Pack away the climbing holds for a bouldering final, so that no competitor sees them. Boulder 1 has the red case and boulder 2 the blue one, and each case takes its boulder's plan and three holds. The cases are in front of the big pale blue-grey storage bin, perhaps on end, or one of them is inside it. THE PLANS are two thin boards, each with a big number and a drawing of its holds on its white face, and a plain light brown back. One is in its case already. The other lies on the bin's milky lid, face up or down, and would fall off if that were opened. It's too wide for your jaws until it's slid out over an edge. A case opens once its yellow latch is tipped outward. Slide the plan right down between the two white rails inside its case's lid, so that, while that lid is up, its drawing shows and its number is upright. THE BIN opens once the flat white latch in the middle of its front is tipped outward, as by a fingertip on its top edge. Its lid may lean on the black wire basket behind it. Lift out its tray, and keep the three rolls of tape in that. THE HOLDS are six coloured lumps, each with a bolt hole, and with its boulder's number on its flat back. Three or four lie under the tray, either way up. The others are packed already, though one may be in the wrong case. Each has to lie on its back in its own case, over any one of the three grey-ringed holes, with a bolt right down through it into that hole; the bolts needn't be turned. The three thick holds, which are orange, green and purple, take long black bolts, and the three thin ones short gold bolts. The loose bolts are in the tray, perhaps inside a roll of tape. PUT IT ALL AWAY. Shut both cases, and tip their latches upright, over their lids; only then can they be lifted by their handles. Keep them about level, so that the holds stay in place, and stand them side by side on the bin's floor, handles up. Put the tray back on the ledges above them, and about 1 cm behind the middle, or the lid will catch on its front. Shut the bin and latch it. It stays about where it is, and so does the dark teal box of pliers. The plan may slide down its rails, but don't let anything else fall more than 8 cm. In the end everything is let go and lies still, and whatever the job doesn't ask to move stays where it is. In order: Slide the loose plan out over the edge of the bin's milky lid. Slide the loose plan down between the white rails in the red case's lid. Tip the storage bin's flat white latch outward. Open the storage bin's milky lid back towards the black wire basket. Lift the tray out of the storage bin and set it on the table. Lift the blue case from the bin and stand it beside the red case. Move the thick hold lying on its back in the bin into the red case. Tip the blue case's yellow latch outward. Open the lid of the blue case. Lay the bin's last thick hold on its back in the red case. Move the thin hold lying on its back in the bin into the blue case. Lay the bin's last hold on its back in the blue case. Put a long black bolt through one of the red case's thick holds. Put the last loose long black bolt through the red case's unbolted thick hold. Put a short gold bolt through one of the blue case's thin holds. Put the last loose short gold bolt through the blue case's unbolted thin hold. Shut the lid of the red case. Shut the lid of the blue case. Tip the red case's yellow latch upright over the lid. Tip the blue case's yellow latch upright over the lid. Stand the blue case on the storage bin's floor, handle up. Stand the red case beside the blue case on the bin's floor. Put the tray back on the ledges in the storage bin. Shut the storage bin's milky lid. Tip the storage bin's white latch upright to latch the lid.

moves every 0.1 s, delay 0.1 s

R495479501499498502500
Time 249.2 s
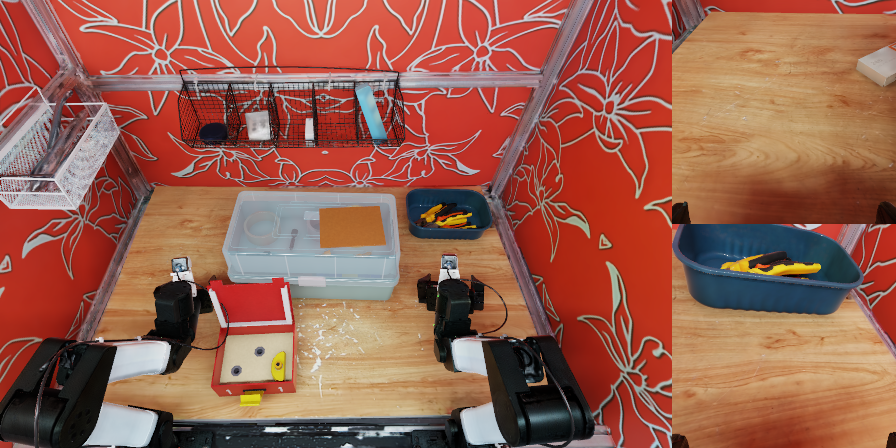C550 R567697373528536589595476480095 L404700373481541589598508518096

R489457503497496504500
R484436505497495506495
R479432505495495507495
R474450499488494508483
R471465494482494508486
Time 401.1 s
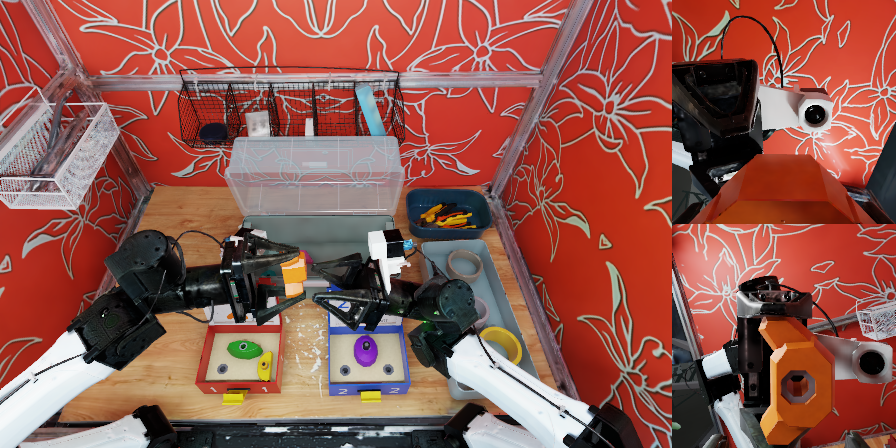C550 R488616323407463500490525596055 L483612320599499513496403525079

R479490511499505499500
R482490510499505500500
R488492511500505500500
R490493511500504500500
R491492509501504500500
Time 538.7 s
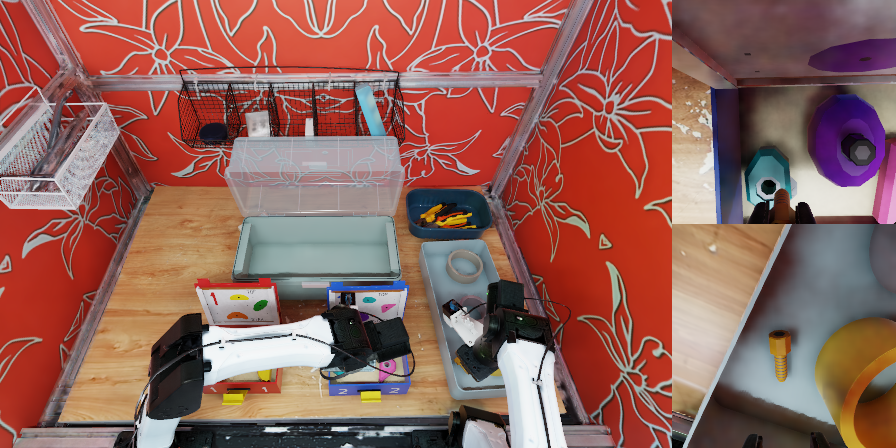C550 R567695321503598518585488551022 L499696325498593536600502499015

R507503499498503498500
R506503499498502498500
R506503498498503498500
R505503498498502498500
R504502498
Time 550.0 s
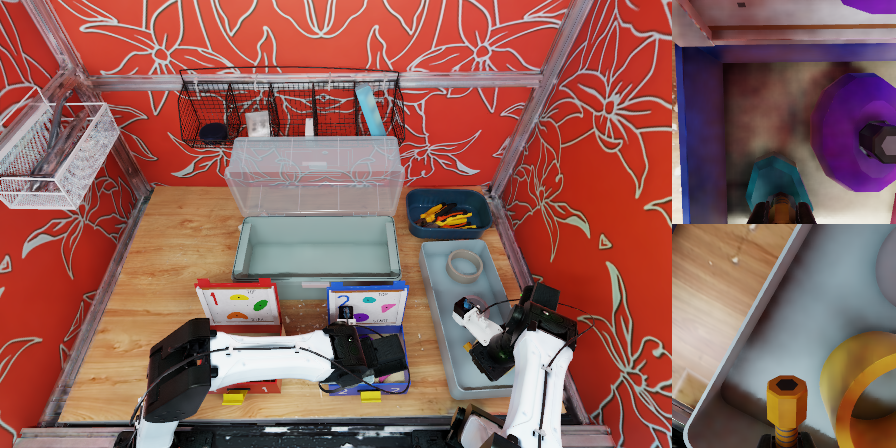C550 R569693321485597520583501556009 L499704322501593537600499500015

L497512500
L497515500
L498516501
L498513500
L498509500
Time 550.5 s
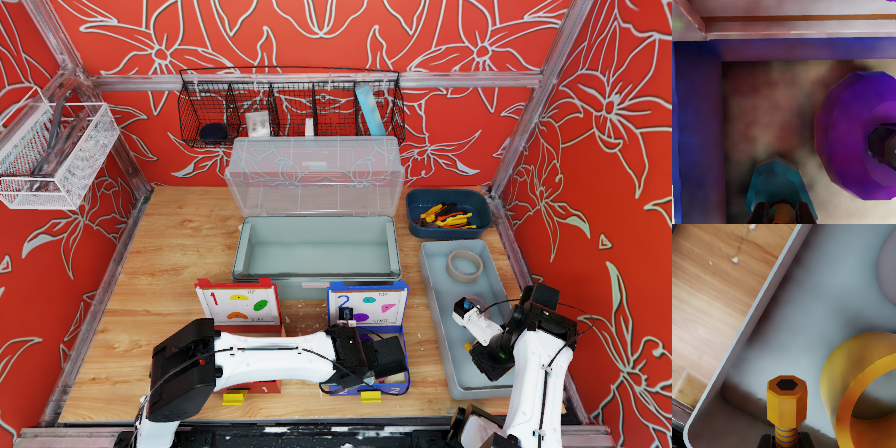C550 R569693321485597520583501556009 L499707322500593537600500500015

L498506500
L498505500
L498505500
L498505500
L498505500
L498505499
L499505499
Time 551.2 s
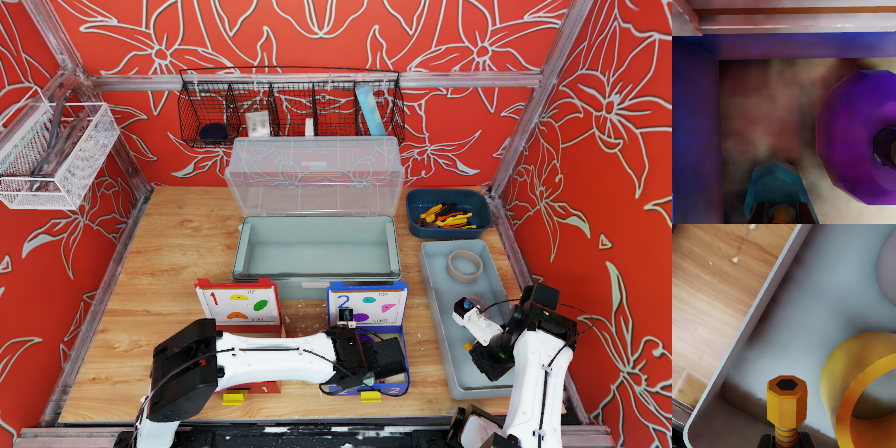C550 R569693321485597520583501556009 L499707322500593537600500500015

L499505499
L498505499
L499505499
L499505499
L499505500499500500515
L498505500499500500515
L499505499499500500513
L496505498
L494505497498501503500
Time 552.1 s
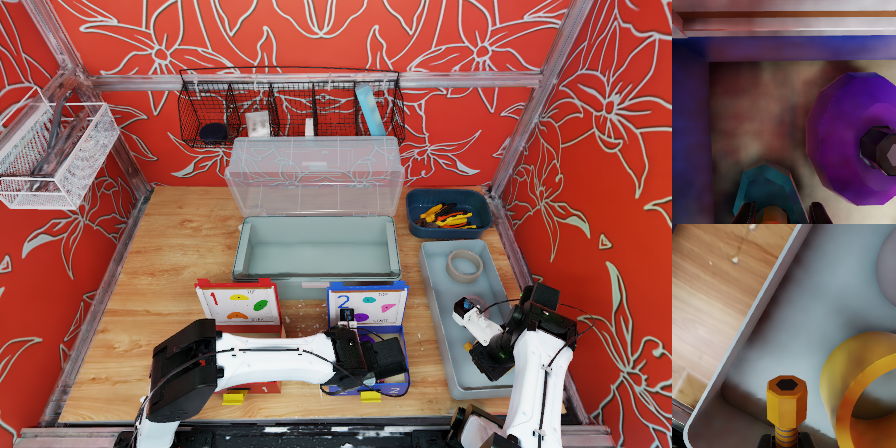C550 R569693321485597520583501556009 L500707322502593538600498500029

L494505497498501503500
L494495497498501503500
L494484497498500503500
L494469497499501502500
L494455498
L495458499
R486495502501495504492 L490456499504506498500
R471489504502489507492 L485455498507511496500
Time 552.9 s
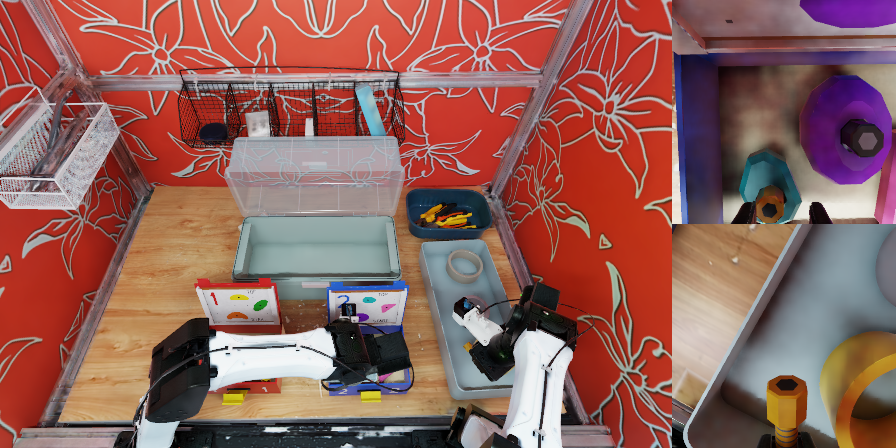C550 R569693321485597520583501556009 L501701322502593537600498499029

R466487505503487508492 L483457498508512496500
R459484505503486511492 L488456502511514494500
R456483503502486512492 L491458506512516493500
R458484503502487512492 L492464508512515494500
R457483502502487513492 L490462509513515493500
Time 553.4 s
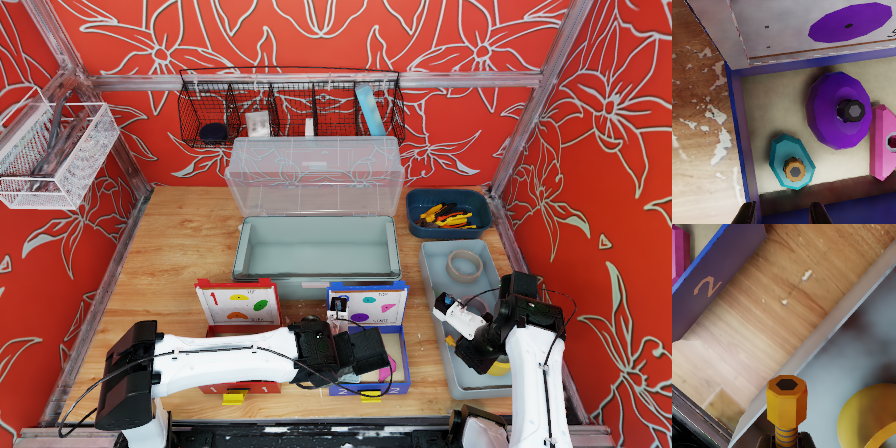C550 R557688324475595520570504571009 L495690320513590541599493484029

R455483502501486513492 L488461509514516492500
R458484502501487513492 L486465508513514492500
R457483502501487513492 L485463510514515491500
R456483502501487513492 L485463512514515490500
R459483502501487512492 L485466512513513492500
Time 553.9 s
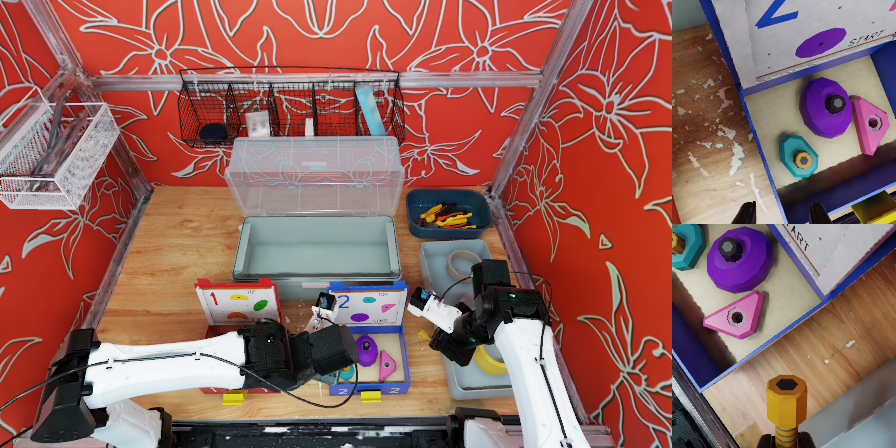C550 R543682326461590516554509584009 L489682321529584546593487465029

R458482502502487513492 L486465510513514491500
R456481504502486513492 L487466507513516490500
R458482503502486513492 L486471505512515491500
R456481504503486513492 L487469504512516490500
R455481503503486513492 L488468504512517489500
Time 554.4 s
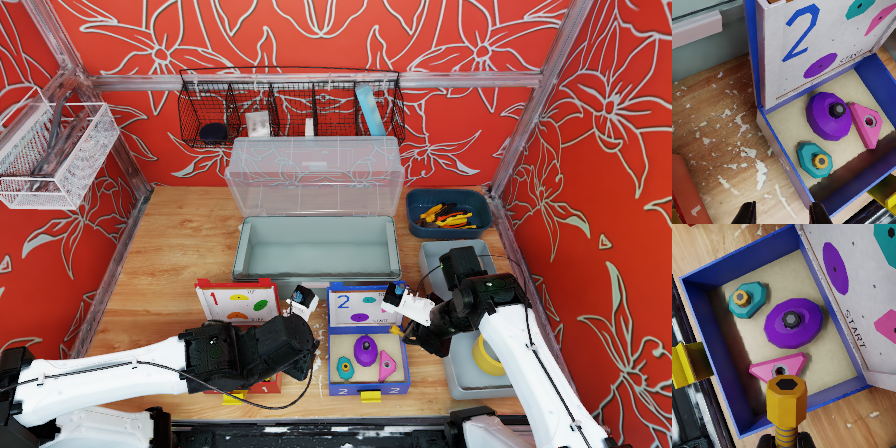C550 R528677327448585508535512593009 L481674323544575550585485449029

R456481502503486513492 L488470503512516490500
R455479503503486513492 L488469502512516490500
R454479503503485513492 L489469500513517489500
R455479502503485513492 L488471500512516490500
R454479501503485513492 L488471498513517489500
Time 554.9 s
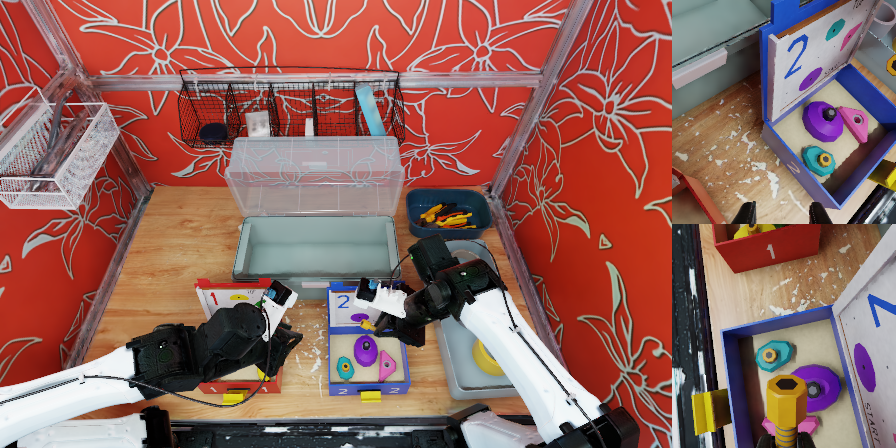C550 R515671327439579501517512598009 L474669325557566549575484435029

R453479500503485513492 L489469497513518489500
R454479500503485513492 L489471496513518489500
R453480500503484514492 L489470495514519489500
R452480500503484514492 L488471494515520489500
R453480499503484513492 L489472493514519490500
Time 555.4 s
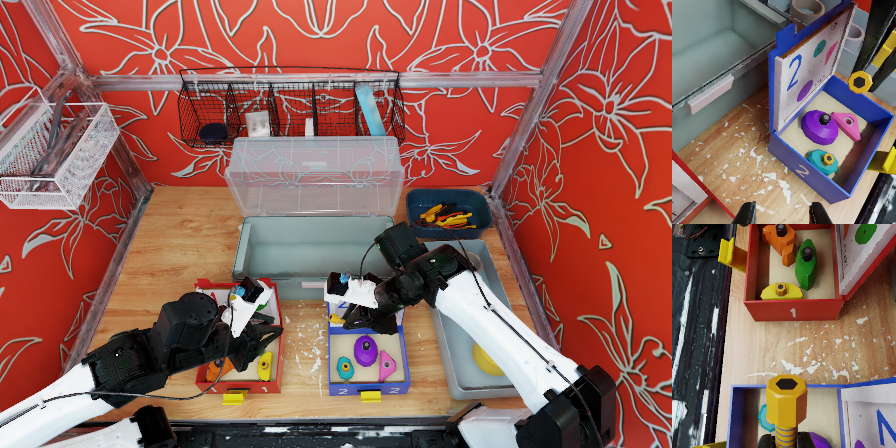C550 R497665329431572490495509599009 L465663326571553546562485423029

R452480499504483514492 L489471492515520489500
R453480499504482514492 L491472489515521489500
R456482498504483514492 L491474489515521489500
R468486497503487511492 L498476487513518491500
R481490495502491508492 L498475484516521490500
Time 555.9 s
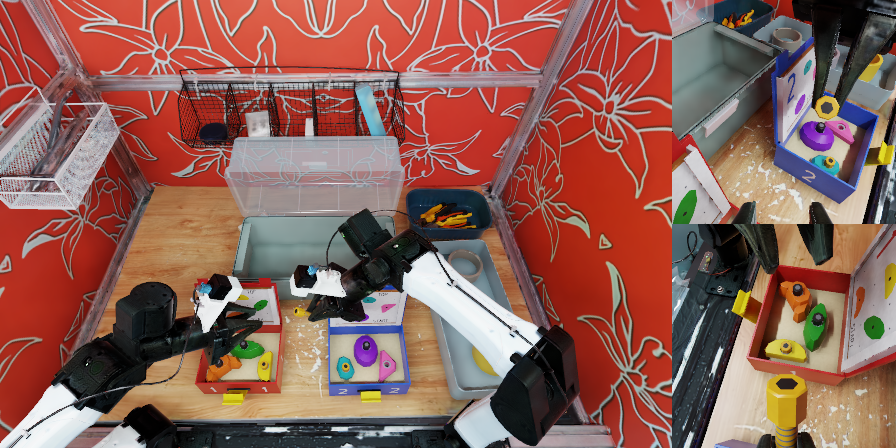C550 R481660330426564480477504597009 L457658328581540542550488414029

R489492495501494506492 L496473483519523488500
R491493495501495505492 L495475486517518490500
R492495495501495505492 L506479486514515492500
R492496495500496504492 L516482486511513494500
R493496495500496504492 L516485491510509495500
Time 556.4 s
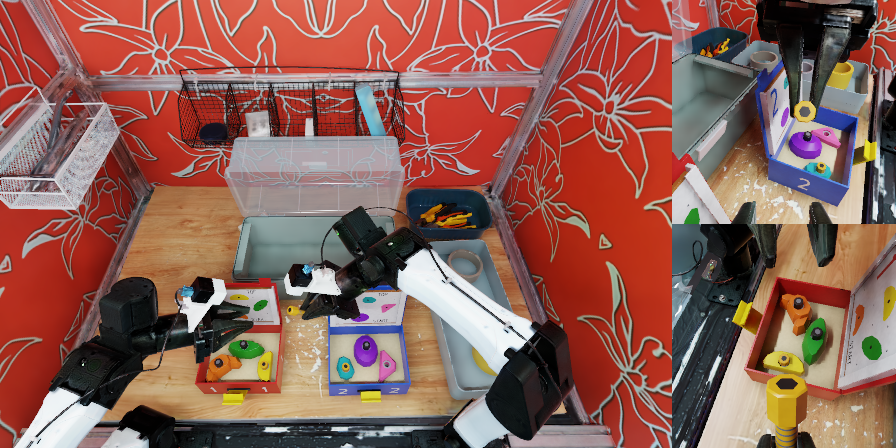C550 R479659330424562478474502596009 L456655326590530532535494407029

R494497496500497503492 L513486497508505496500
R496498497500498502492 L510487501507502497500
R498498499 L509488503506500497500
L508489504506500497500
L506490504505499497500
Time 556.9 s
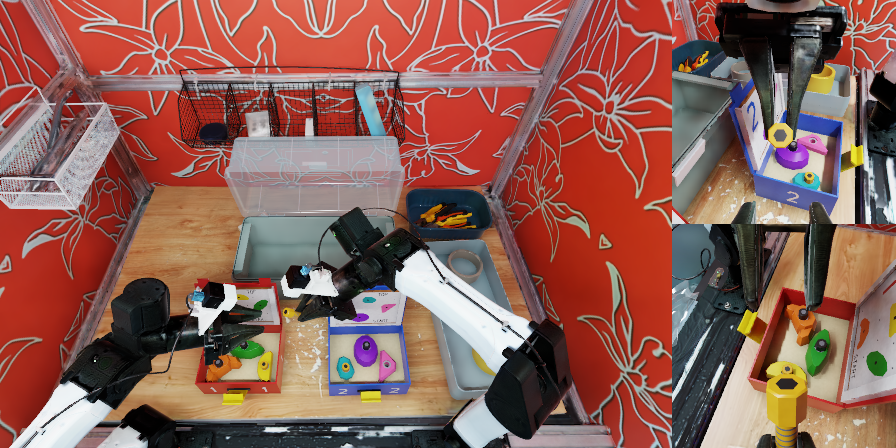C550 R478658329423559476470501596009 L461655325593527526528497404029

L504489504505499497500
L502487502505499497500
L500487501505499497500
L500487501505499497500
L500488500505499497500
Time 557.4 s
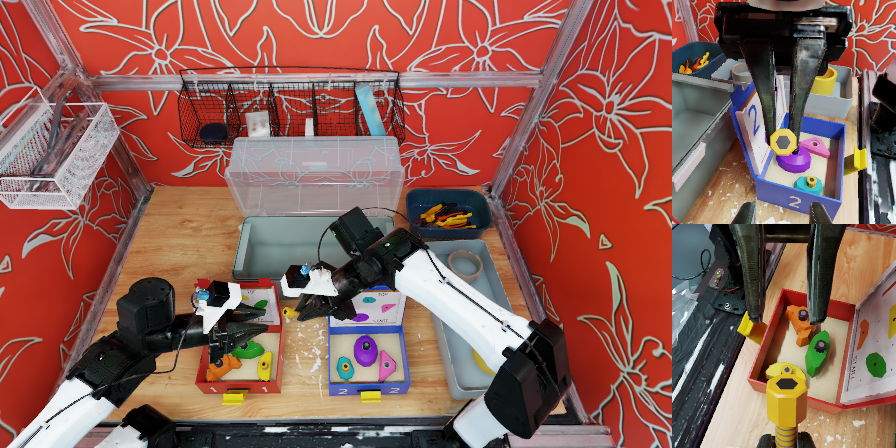C550 R477658329423559476470501595009 L463655326593527526528497404029

L500488500505500497500
L500490499504500498500
L500492499
L500495500
L500496500
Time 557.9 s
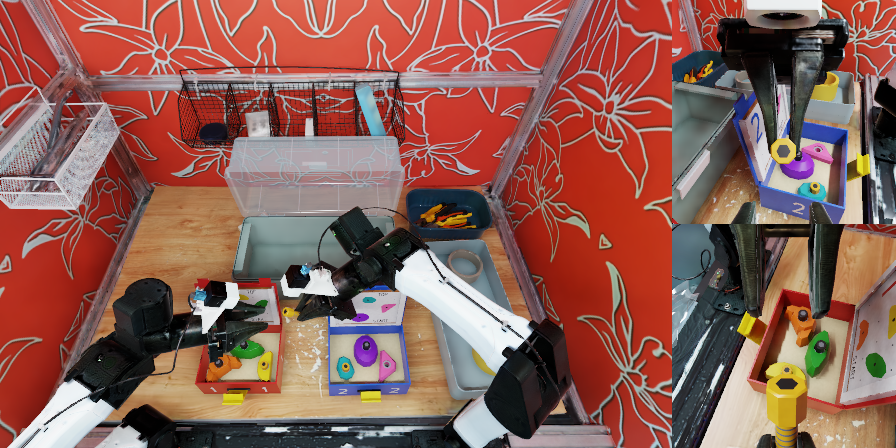C550 R477658329423559476470501595009 L463653326593524528529500404029

L500496500
L500496500
L500496500
L500496500
L500497500
L500498500
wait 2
L509500502499500502500
L517500505498500504500
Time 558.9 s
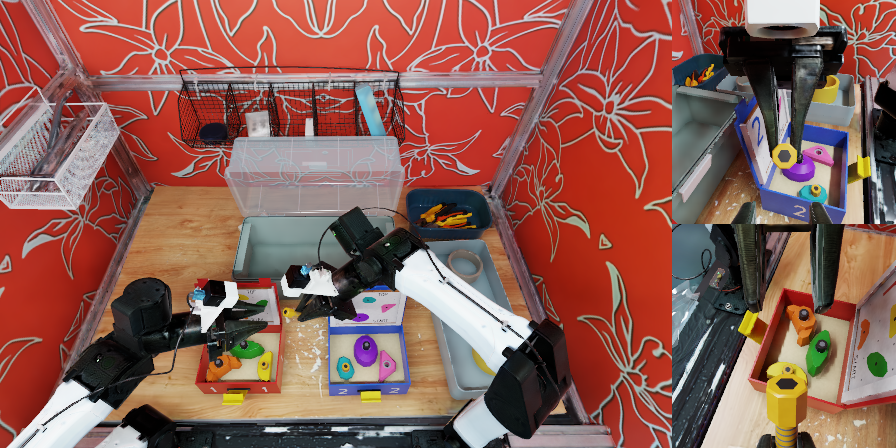C550 R478658329423559475470501595009 L463652326593524528529501404029

L521501507498500505500
L518503510497497505500
L513504511498496504500
L510502510500496502500
L508502510500497501500
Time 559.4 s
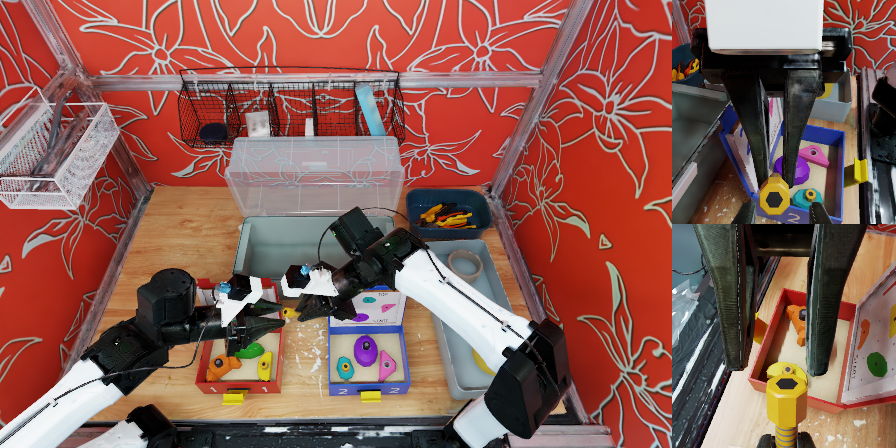C550 R478658329423559475470501595009 L471653327592531525526499404029

L507500508
L508499507
L507499506
L505499503
L502500501
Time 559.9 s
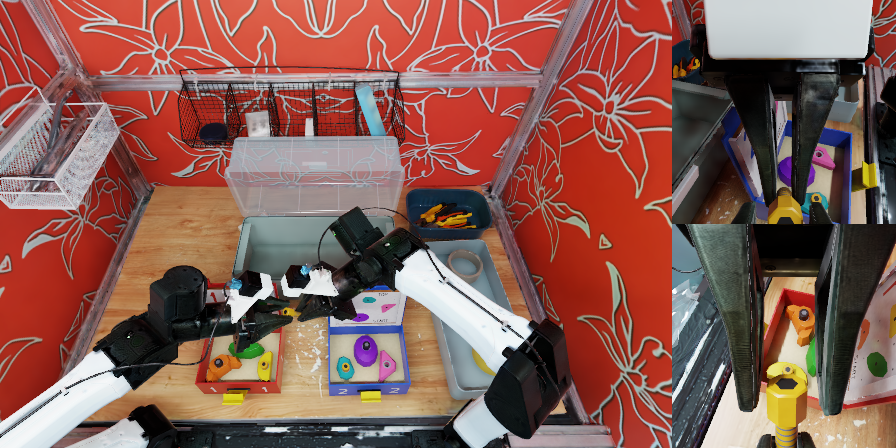C550 R478658329423559475470501595009 L473654329591532526528499404029

hold
hold
hold
hold
hold
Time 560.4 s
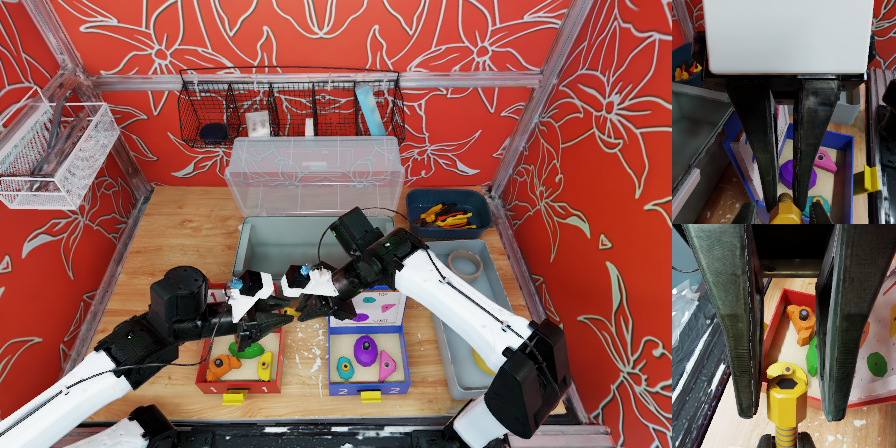C550 R478658329423559475470501595009 L474653329591531527528499404029

L500503500
L500504500499500501472
L500505500499500501472
L500505500499500501486
L500505500499499501486
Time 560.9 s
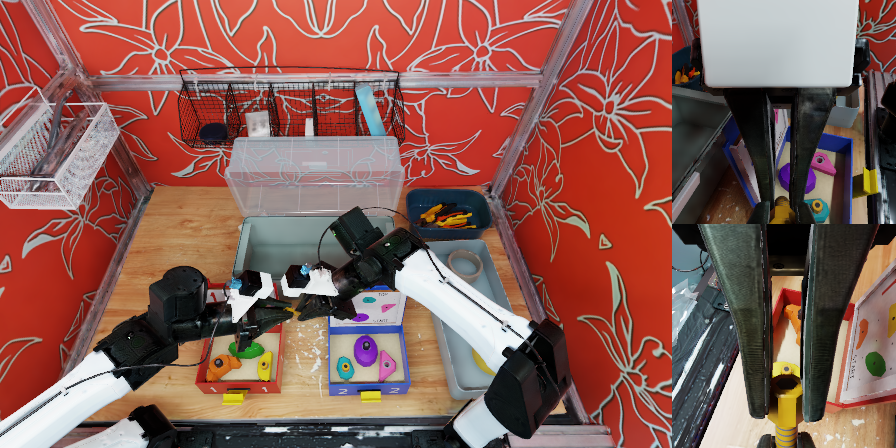C550 R478658329423560476470501596009 L474653329592530526528500404015

L499505500499499501486
L499504500
L499504500
L499504500
L499504500
L499503500
L499503500
L499503500
L499503500
L499503500
L499503500
L499503500
L499503500
L500503500
R500499500500500501518 L500503500
R500500500500500501518 L499503500
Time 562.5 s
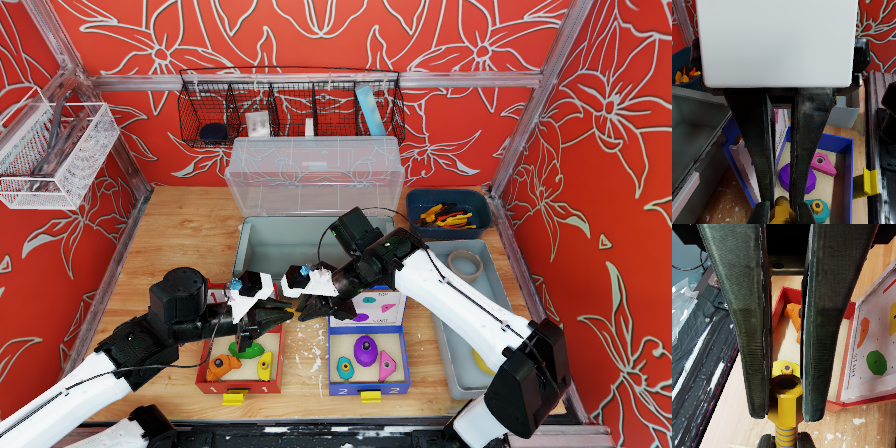C550 R478658329424560476470501596010 L474653329592530527528499404015

R500499499500500501515 L500502500
R500500498 L502493500502502498490
R500500498 L504487500504502496490
R501501498 L504487500504502496490
R513493501 L504487499504502496490
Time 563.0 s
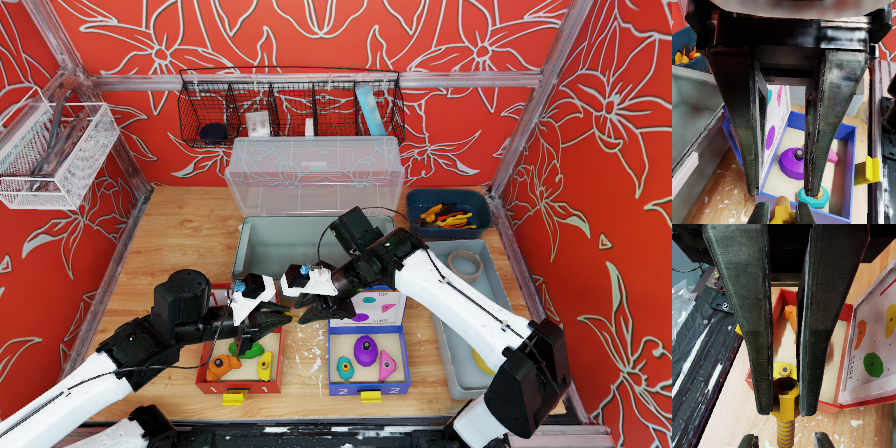C550 R477658330423559476471500596025 L473657329589535528531497405015

R526486505499501499500 L503488500503502497490
R535479507500502498500 L502491499502502498490
R542479505500507497500 L502492499502502498490
R545486498499512495500 L501493499
R534494493498509495500 L501494500
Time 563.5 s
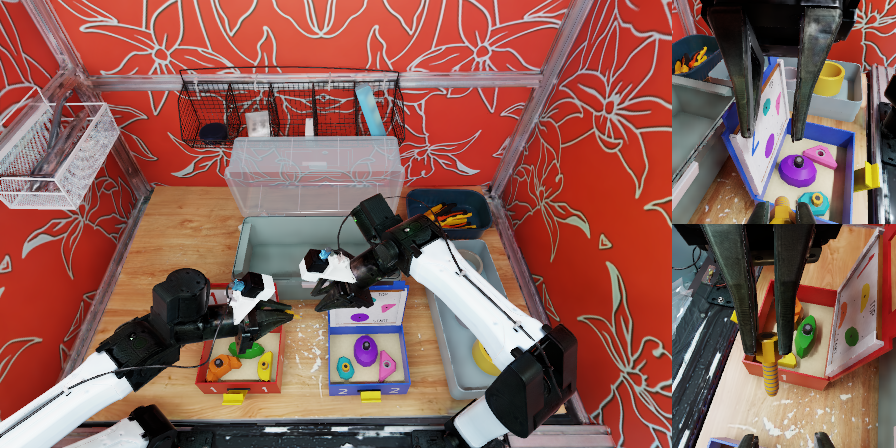C550 R487653334422560481478502598025 L474655329591532527529498404015

R534502494496512492500 L500497500
R536510499494516490500
R544514502493522487500
R547512502494524487500
R547509502495524487500
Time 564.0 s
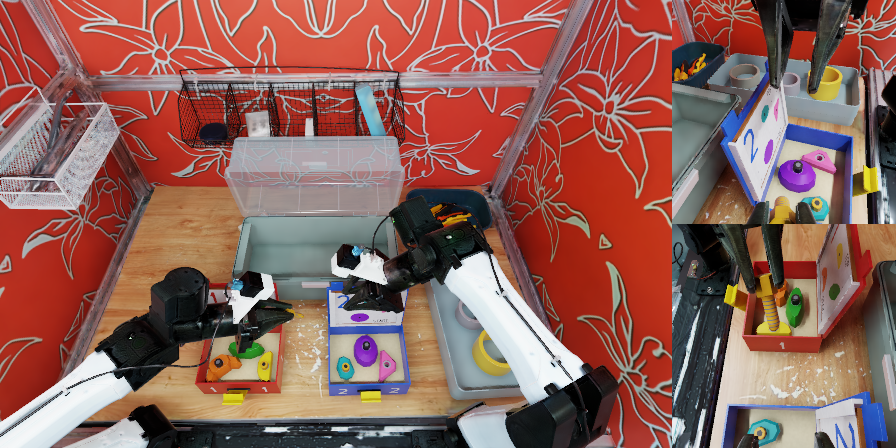C550 R499651333422562492494505600025 L474654329591531526528499404015

R547511502494524487500
R545513502493523487500 L513508499499503505490
R543514501492522487500 L526516497499507510490
R535513500493518488500 L529517497499507511490
R535512500493517489500 L530524499499506514490
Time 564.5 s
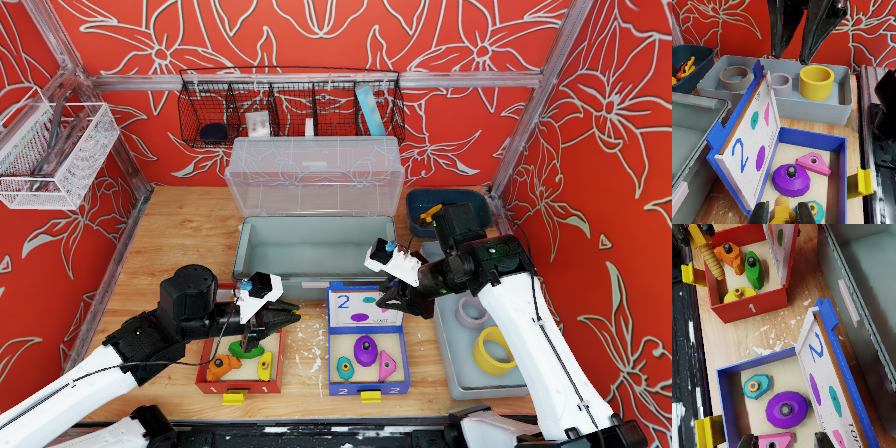C550 R516651335430570513526508596025 L480654328592534521522501402015

R536512499493518489500 L528528500499505516490
R534511499494516490500 L525520501501505514490
R534510498494516490500 L527523500501506515490
R536510498494517489500 L527527499501506517490
R533510498494516490500 L525526499500506516490
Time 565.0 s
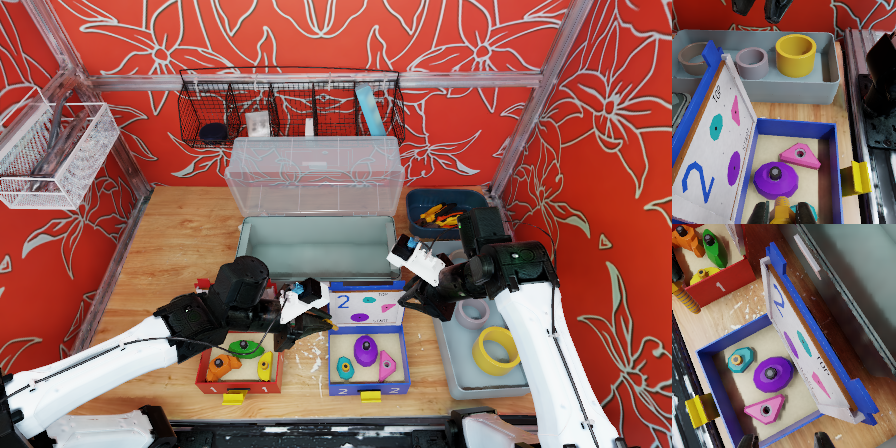C550 R528653336440576523546510588025 L493662327587548510510502401015

R534508498495516490500 L525529498500506517490
R536507498495517490500 L525531498500507518490
R534507498495516490500 L522529497500506516490
R535506498495516490500 L523532495500507517490
R536505498495517490500 L522534495501507518490
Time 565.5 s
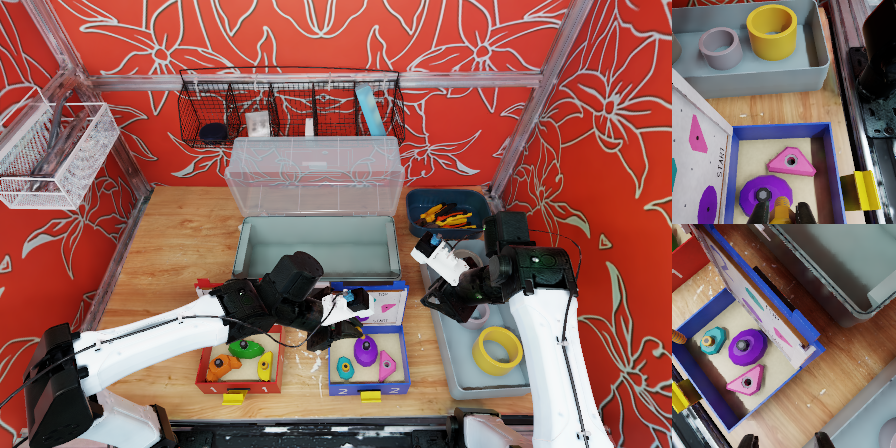C550 R539654337451582531564510576025 L507669326579562500497504400015

R534504499496516490500 L521531497501507517490
R535502498496516490500 L520535496501508518490
R537501498496517490500 L519538496501508520490
R534501498496516490500 L516535496501507518490
R533501498496515490500 L511538495500507518490
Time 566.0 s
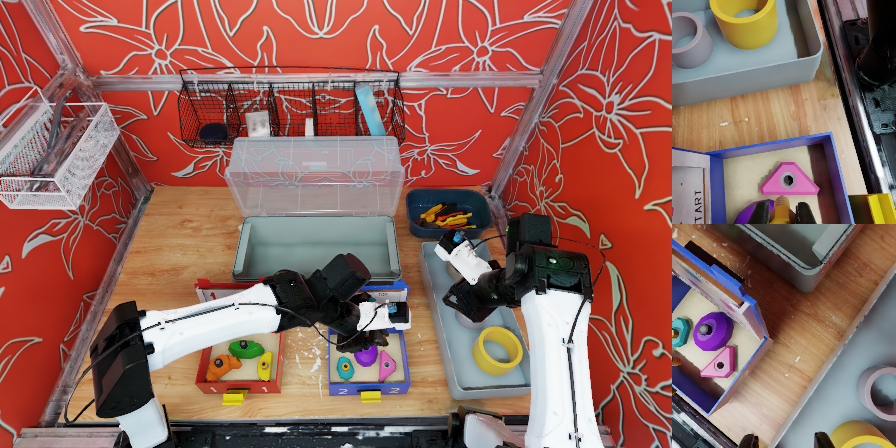C550 R551656338464586536579507560025 L521677325568573493484505401015

R531502498496514491500 L504538496500507518490
R532501499496515491500 L503536498500506516490
R527501499496512492500 L500533498500505515490
R519501499496508493500 L494531496499503512490
R513501498497505495500 L491528497499501510490
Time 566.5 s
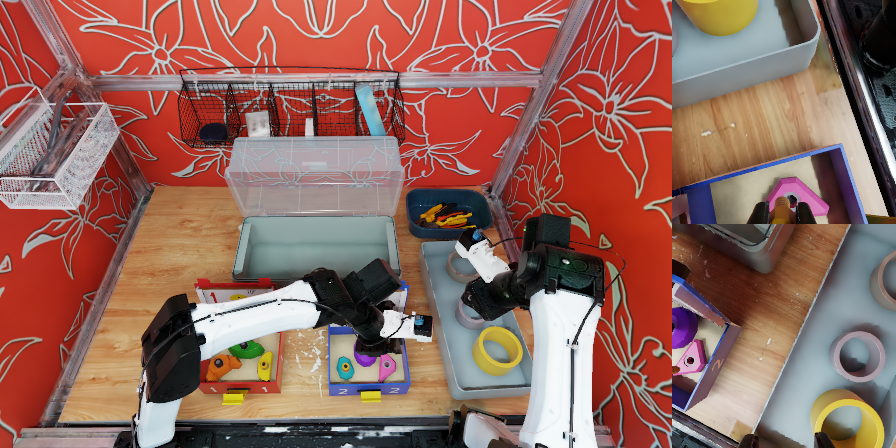C550 R560656338476589539588503547025 L527686324557581488475503403015

R509501498497503496500 L490526497499500508490
R508501498497502496500 L490527497499499507490
R507501498497502496500 L490530497499499507490
R507501498498502496500 L490530498499499507490
R506500498498501497500 L492528498499499507490
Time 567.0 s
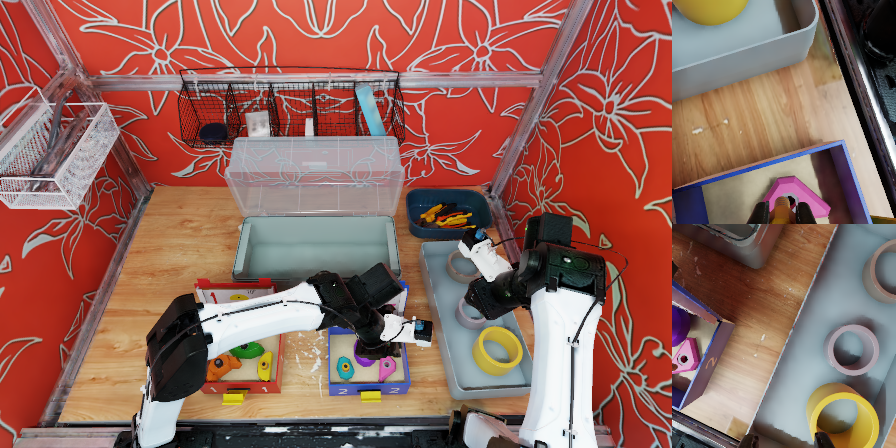C550 R561656338478590539589503545025 L527689324556582487474503404015

R504500498 L493525499499499506490
R502500499 L492525498499499507490
L491524498499499507490
L491522498499499507490
L491522497499499507490
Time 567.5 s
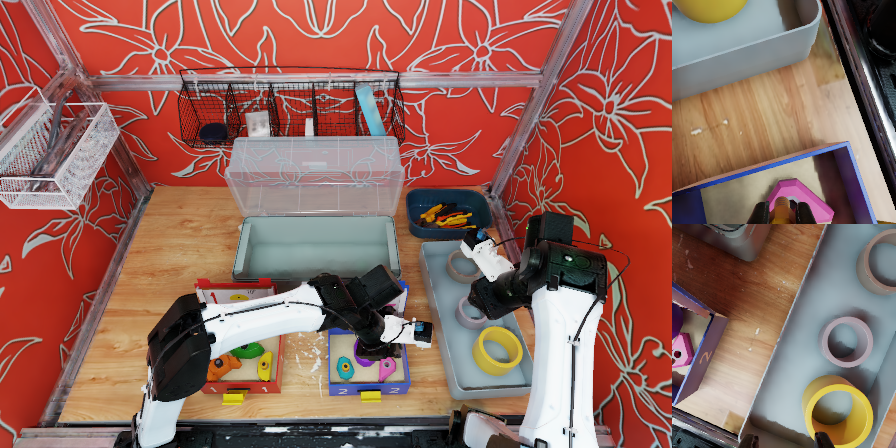C550 R563656337481591537590501543025 L528691324556582488474503404015

L490522497499499507490
L491519497499499507490
L494512498499499504490
L497504499
L497501499
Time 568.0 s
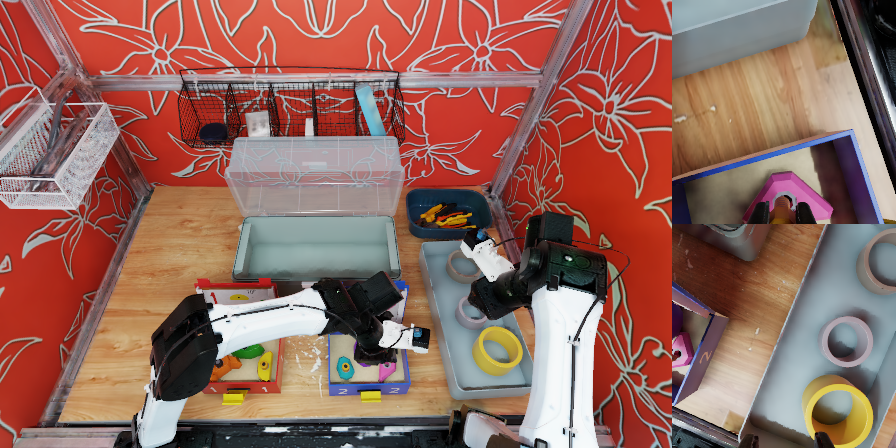C550 R563656337481591537590501543025 L526696324552585488474502403015

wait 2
L499498500
L499498500
L500498500
L500497500
L500497500
L500497500
L500497500
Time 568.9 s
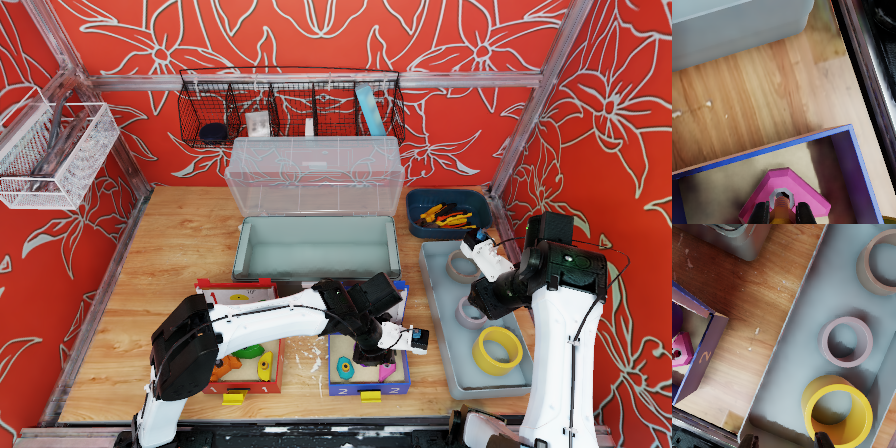C550 R563656337481591537590501544025 L525697324551585487474501403015

L501497500
L501500500501500500490
L500503500
L500505500502500501490
L500505500
L502503501
L502502501
L502502501
L502502501
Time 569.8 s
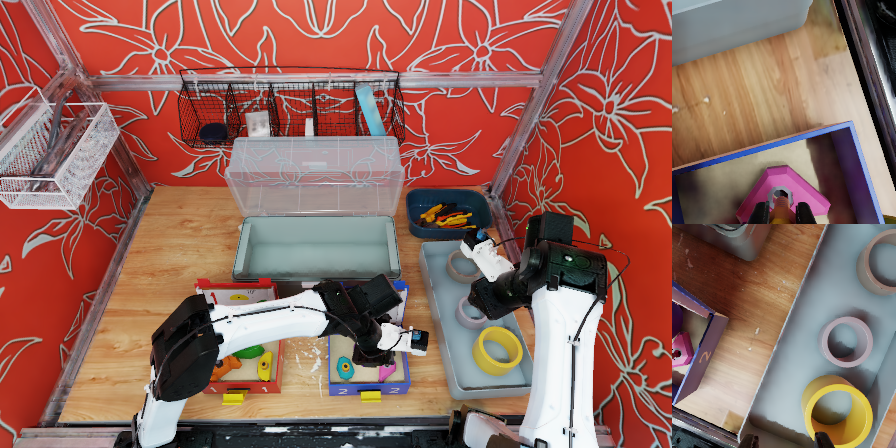C550 R563656337481591537590501544025 L524698323550586488475501403015

L502502501
L502502501
L502502500
L501502500
L501502500
hold
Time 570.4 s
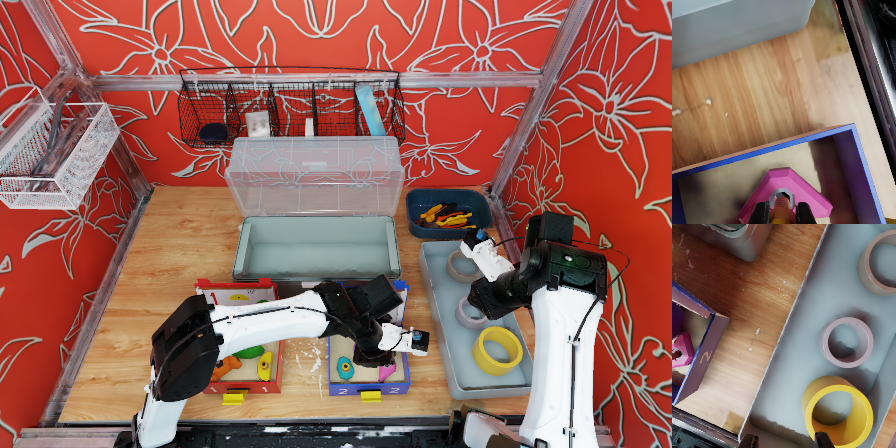C550 R562656337481591537590501544025 L525698324550586489475502403015

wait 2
L500503501
L499505502
L499507502
L498509502
L498509501
L498509501
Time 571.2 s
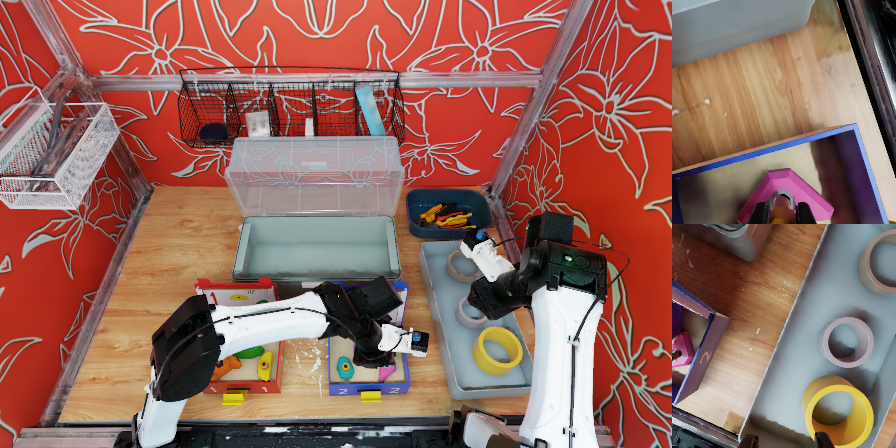C550 R562656337481591537590501544025 L525698324550586489475503403015

L499510501
L499511501
L499511501
L499508501
L499505501
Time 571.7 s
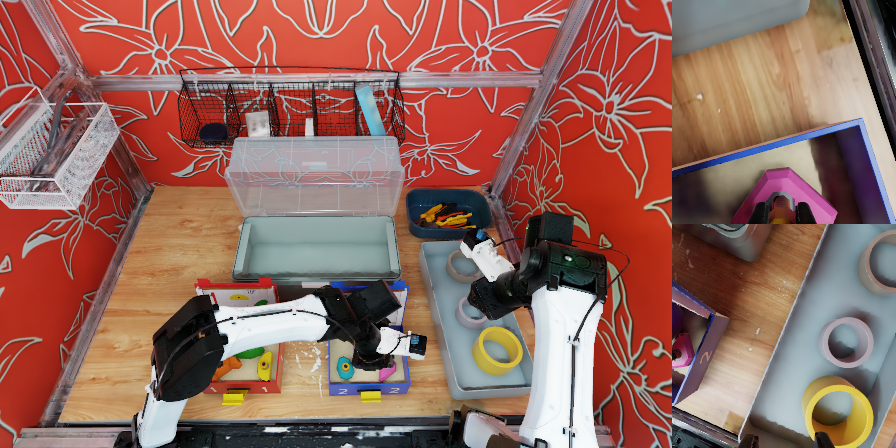C550 R562656337481591537590501544025 L524701323550586489474502403015

L500503499
L501503497
L502502496
L503501496
L502502496
